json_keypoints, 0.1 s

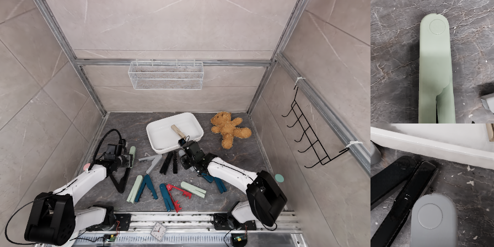R 292 -64 107, 52 36 -77, 56 -83 0, 30. L 305 278 67, 56 0 -83, -1 -100 -1, 57. Camera -114 -56 884, 65 -1 -76, -1 -100 1
{"right": {"points": [229.5, -107.0, 199.8, 278.3, -43.4, 107.0, 306.6, -85.0, 107.1]}, "left": {"points": [237.2, 277.8, 166.5, 304.3, 240.0, 66.8, 304.9, 316.6, 67.6]}}

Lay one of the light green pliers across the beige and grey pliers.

{"right": {"points": [229.5, -106.8, 198.1, 282.3, -48.9, 105.5, 302.4, -78.4, 105.4]}, "left": {"points": [237.0, 277.7, 166.4, 304.2, 240.2, 66.7, 304.8, 316.5, 67.5]}}
